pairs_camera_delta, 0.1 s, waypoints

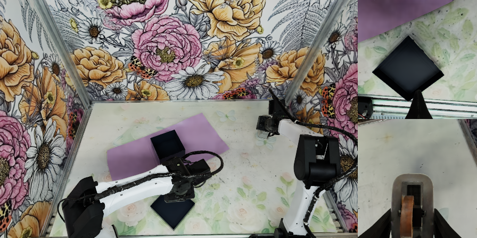R 428 31 1038, 16 6 99, 96 20 -17, 53. L -2 281 782, -2 50 86, 99 -8 7, 0. Camera 894, 0 -64 -77

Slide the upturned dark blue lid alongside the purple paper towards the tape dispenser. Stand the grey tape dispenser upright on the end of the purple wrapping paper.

R: position x=+0 y=+4 z=+3 rotation rx=-0.4 ry=+0.5 rz=+0.3 grip=-41 | L: position x=+1 y=+0 z=+0 rotation rx=-0.3 ry=+0.0 rz=+0.1
